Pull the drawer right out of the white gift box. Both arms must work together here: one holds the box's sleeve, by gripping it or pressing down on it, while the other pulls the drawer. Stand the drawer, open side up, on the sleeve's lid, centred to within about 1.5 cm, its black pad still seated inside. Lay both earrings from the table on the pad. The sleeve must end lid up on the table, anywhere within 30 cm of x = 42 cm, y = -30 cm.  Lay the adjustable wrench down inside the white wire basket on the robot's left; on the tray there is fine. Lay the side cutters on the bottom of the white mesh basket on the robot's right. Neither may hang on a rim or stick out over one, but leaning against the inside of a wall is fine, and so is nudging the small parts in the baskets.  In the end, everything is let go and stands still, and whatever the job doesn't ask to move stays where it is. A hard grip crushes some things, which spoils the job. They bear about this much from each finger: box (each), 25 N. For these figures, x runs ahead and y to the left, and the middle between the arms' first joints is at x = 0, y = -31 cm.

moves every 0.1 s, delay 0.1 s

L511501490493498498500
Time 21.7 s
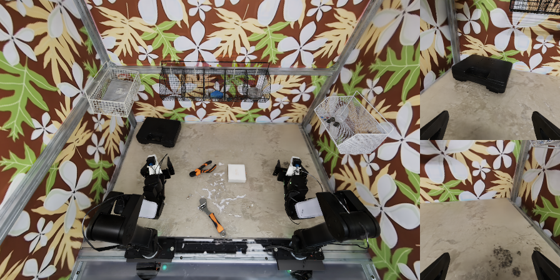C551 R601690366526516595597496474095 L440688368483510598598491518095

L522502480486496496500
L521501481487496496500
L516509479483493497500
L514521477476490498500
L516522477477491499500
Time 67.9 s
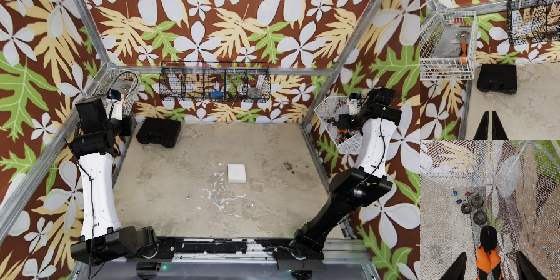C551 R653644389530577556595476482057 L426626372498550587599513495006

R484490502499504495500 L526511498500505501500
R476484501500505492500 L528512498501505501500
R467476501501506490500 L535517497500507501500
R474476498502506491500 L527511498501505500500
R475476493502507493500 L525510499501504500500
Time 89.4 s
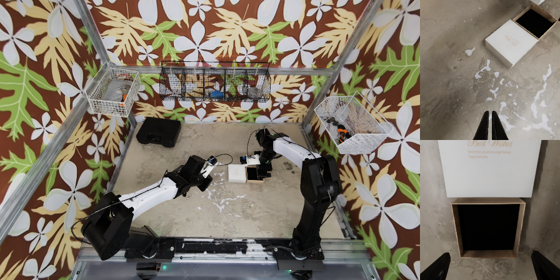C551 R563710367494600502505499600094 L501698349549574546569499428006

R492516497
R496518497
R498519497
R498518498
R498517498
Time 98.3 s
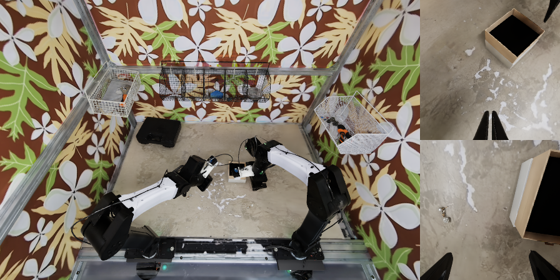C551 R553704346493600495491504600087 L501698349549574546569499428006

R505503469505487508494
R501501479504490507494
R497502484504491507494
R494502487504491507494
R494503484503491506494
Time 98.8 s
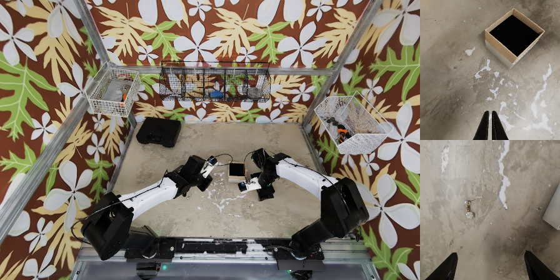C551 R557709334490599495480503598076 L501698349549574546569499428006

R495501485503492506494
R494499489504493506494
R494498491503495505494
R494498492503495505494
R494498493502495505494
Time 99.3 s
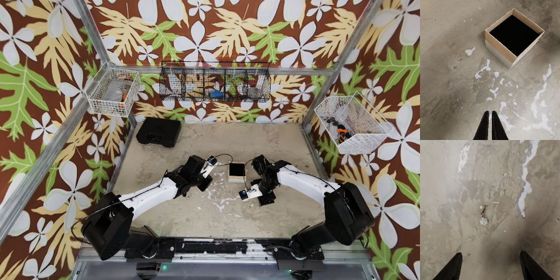C551 R557712329489599495474502596066 L501698349549574546569499428006

R496498492502496505494
R495497492502496505494
R495496493502496505494
R495495496502497505494
R495494498502498504494
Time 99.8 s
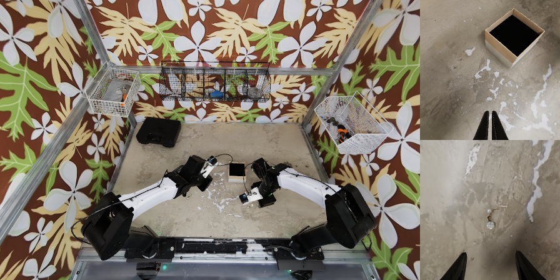C551 R556713327489599495471501596056 L501698349549574546569499428006

R495494498502498504494
R495494498502498504494
R496494498502498504494
R496495498501498504500
R497497499
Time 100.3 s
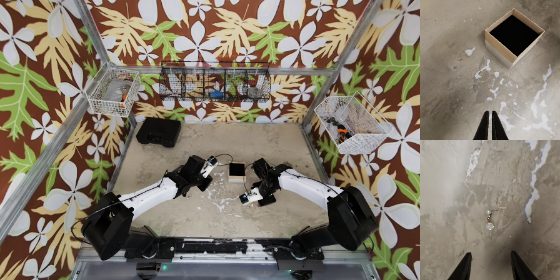C551 R556712327486599497469498595045 L501698349549574546569499428006

R498499499
hold
hold
hold
hold
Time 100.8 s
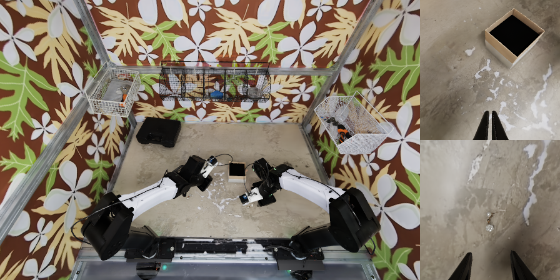C551 R555711326485599497468498595045 L501698349549574546569499428006

R497508498500501499495
R493515497500501499495
R491519496500501499494
R493517498500502499494
R495516501500503499494
R496514503500503499494
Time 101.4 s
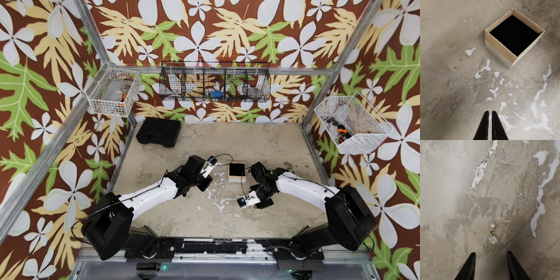C551 R553715325485599496467498594035 L501698349549574546569499428006

R497514502500503499494
R498512501500502499494
R500512501
R500512501
R500514501
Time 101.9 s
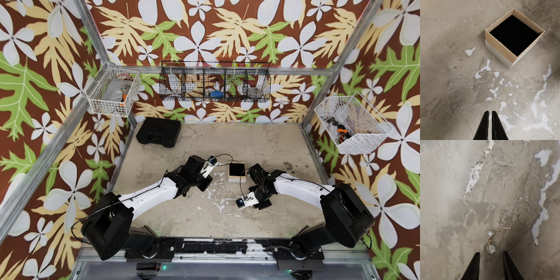C551 R552719325484599497467497595027 L501698349549574546569499428006

R500513501
R500510501
R501506501
R501505500
R501505500
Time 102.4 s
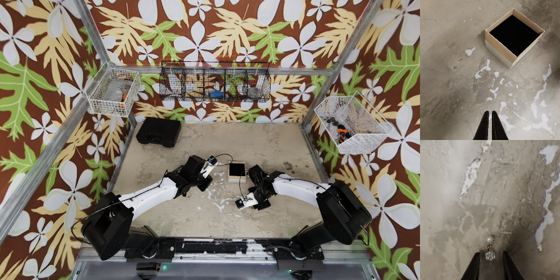C551 R551721325484599497468497595027 L501698349549574546569499428006

R502504499
R502503499
hold
hold
hold
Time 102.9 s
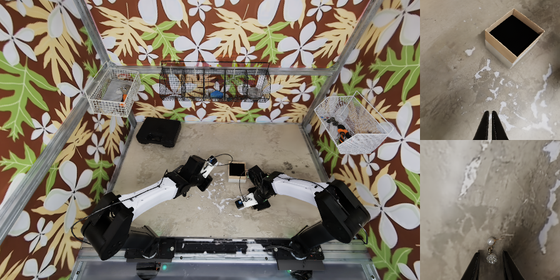C551 R551722325484599497469498595027 L501698349549574546569499428006

hold
R501501501
R500503501
R500504500
R500504500
R500502500500500500495
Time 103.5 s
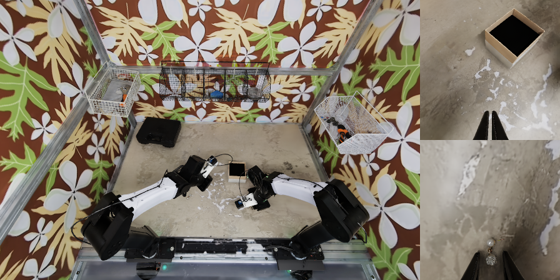C551 R552723325485599497469499595027 L501698349549574546569499428006

R500502500500500500495
R500503501500500500493
R500502501500500500493
R500502501501500500493
R500502501500500500493
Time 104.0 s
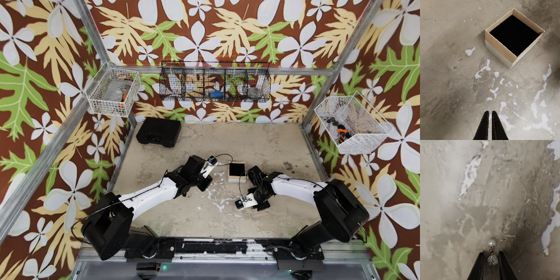C551 R552723325485599496469499595017 L501698349549574546569499428006

R501502501500500500493
R501502500500500500495
R501502500500500500495
R501502500500500500495
R501502500500500500495
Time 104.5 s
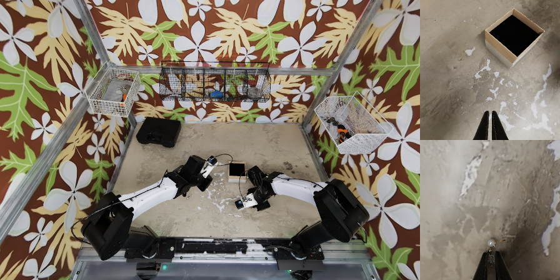C551 R552723325485599496469499595010 L501698349549574546569499428006

R501492501500500500506
R501481501
R498462509
R494443518501501500500
R489434530502502501500
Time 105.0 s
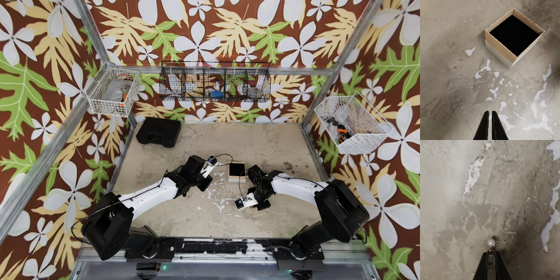C551 R551719326486599495469500595010 L501698349549574546569499428006

R490436531
R494456530498502499500
R496475528495502497500
R496486528495502497500
R493490532496501498500
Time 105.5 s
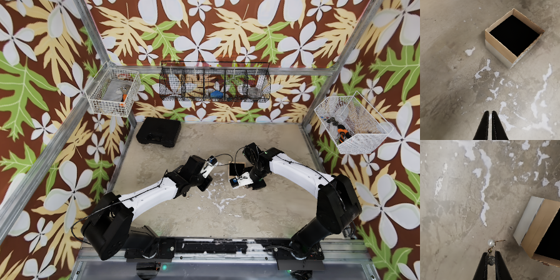C551 R544702342484599500472496596010 L501698349549574546569499428006

R491489537
R489491540499501500500
R494492526
R495494523
R496494521
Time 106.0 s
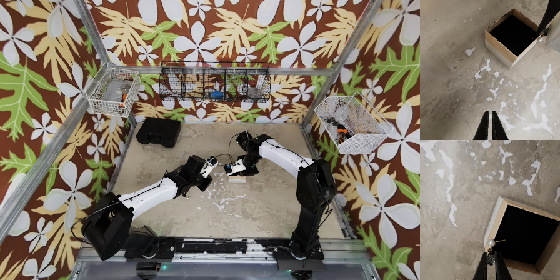C551 R540702356485599498474498597010 L501698349549574546569499428006

R495494522499500500500
R498497517
R501498509
R502501504
R502504503
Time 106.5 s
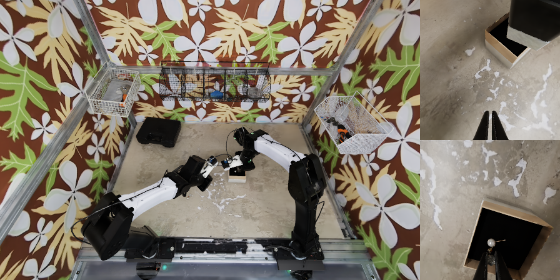C551 R538704363486599497475499597010 L501698349549574546569499428006

R502505503
R502507503
R503506502
R503506502
R502506502
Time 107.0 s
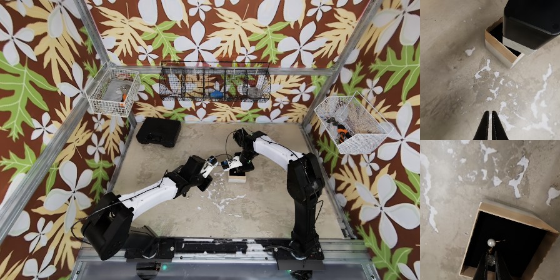C551 R537707363486599497475499597010 L501698349549574546569499428006

R503507501
R503506501
R502503501
R502500502
R502499502
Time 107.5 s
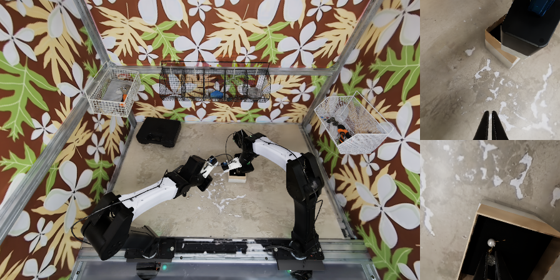C551 R537709363486599497475499597010 L501698349549574546569499428006

R503499501
R503499500
R503499500
R502499500
hold
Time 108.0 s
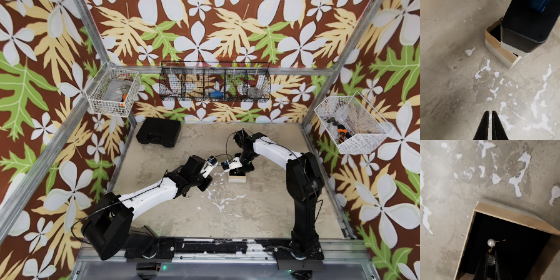C551 R538709364485599498475498597010 L501698349549574546569499428006

hold
R499499498
R499499498
R499499498
hold
hold
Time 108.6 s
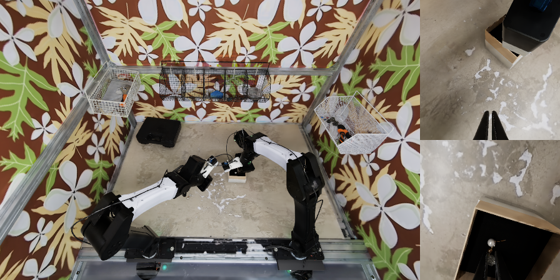C551 R538709364486599497474499597010 L501698349549574546569499428006

hold
hold
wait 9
R500499501501501500514
R500499501501501500510
R500499501501501500506
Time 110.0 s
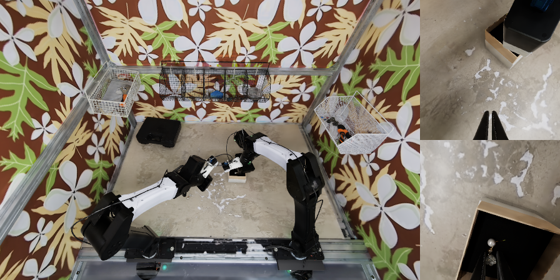C551 R538709364485599497475499597017 L501698349549574546569499428006

hold
hold
hold
R500492501 L487504493496501504537
R500484501 L474508486492502508537
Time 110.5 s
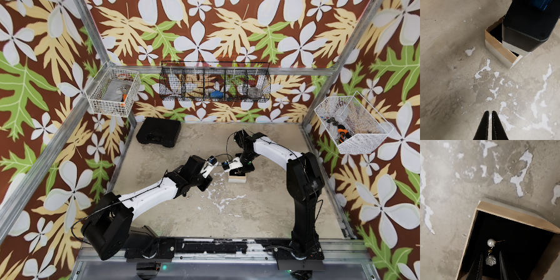C551 R538709364485599497475500597020 L501698349548574546569500428015

R500479501 L466511482490502511520
R501475501 L463515477488504512500
R503476499 L463520473487505512500
R504476497 L461523470485505513500
R503479496 L470520474488505510500
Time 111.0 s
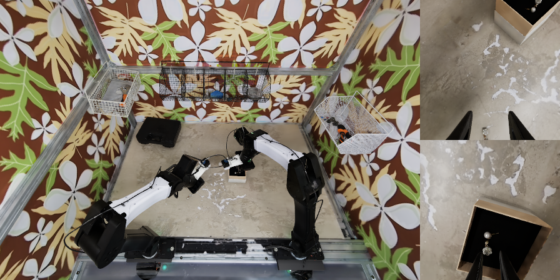C551 R538705364485599497476499597020 L489700345539583539570501428043

R505480495 L471526471486505510500
R508481494 L469531470485505511500
R509480493 L464535468484505512500
R508483494 L472529473487505510500
R519481486 L483521479490504506500
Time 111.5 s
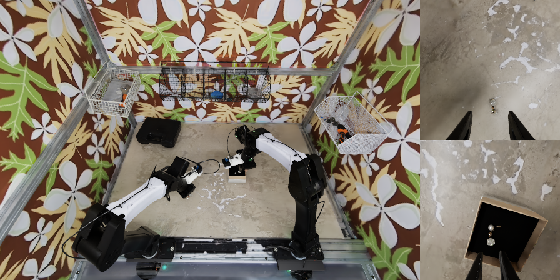C551 R539701363485599497476499597020 L477707339529592528568502427043

R528480478501499500500 L493513485493504503500
R537476472 L496511488494503502500
R527478479 L496510488494502502500
R526481480502497501500 L496510488494501501500
R528486477500497501500 L496510489494501501500
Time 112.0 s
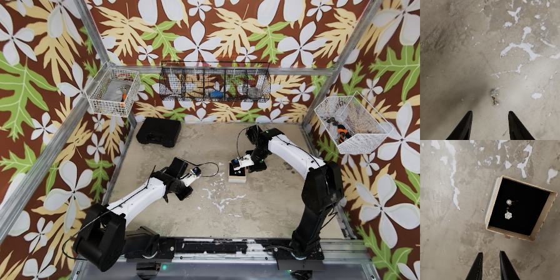C551 R548694358484599500478497597020 L475708337526593525566502425043

R532488472499497500500 L497509490495501501500
R526486478 L498507493496501501500
R521489480501497501500 L500504496
R518494480500496501500 L500501498
R518497480499497501500
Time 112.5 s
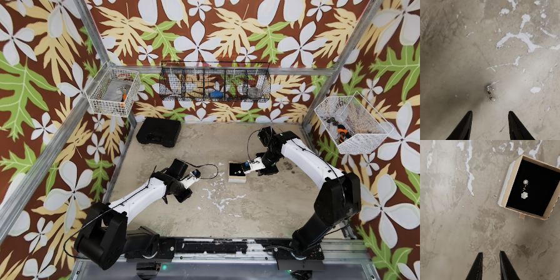C551 R558690351484599501478495597020 L474711334525595520565499424043

R516496483500497501500
R512496485500497501500
R510496486500497501500
R509497487
R509497487
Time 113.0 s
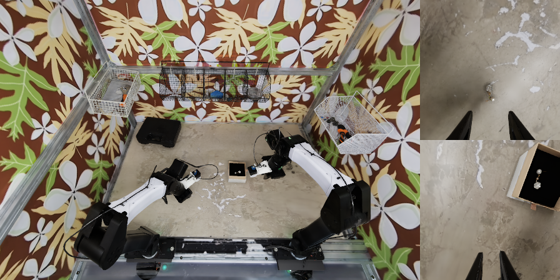C551 R563689347484599502477495597020 L474711334525595520565499424043

R509497487
R509497487
R506498489
R504499490
R502499492
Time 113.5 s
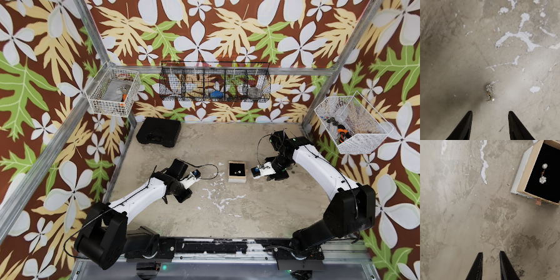C551 R566689345483599502477494597020 L474711334525595520565499424043

R502499492
R502499492
R502499492
R501498493
R501498496
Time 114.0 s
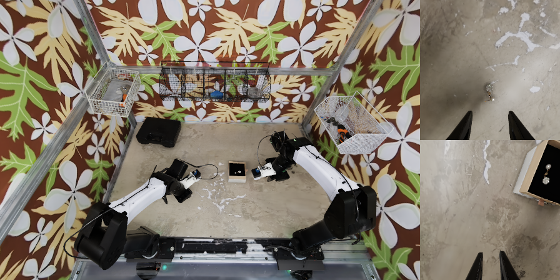C551 R566689344483599501475495597020 L474711334525595520565499424043

hold
hold
hold
hold
L504509504500499500483
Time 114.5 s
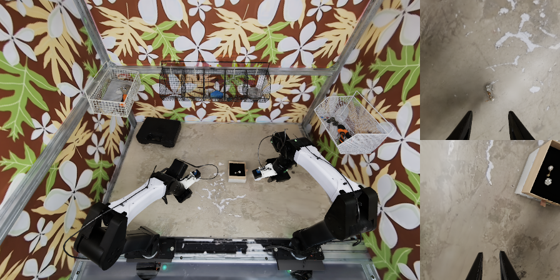C551 R566688343483599500475495597020 L474711334525595520565499424043

L507516508500499500483
L509521510500499500490
L508517511
L508513510
L507511510503500499500
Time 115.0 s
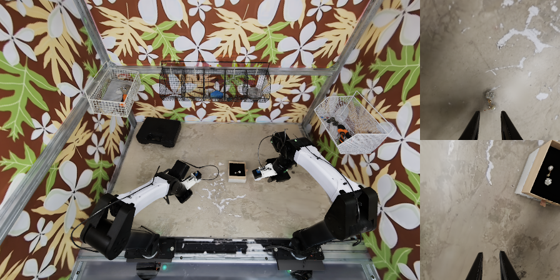C551 R566688343483599500475495597020 L474716335525595518565497424026

L506513508
L505512506
L505510506
L505509505
L504511504
